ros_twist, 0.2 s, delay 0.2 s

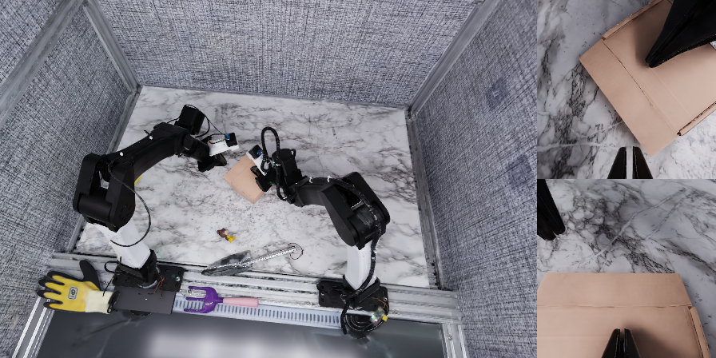R 371 30 53, 46 71 -53, 83 -55 -1, 4. L 368 132 91, 18 -53 -83, -94 -33 0, 6. Camera -106 -50 915, 46 3 -89, 9 -100 2

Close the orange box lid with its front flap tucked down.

right_twist: {linear: {x: 0.000, y: 0.000, z: 0.000}, angular: {x: 0.00, y: 0.00, z: 0.00}}
right_gripper: {position: 0.003}
left_twist: {linear: {x: 0.047, y: -0.032, z: -0.013}, angular: {x: -0.11, y: 0.57, z: 0.32}}
left_gripper: {position: 0.005}
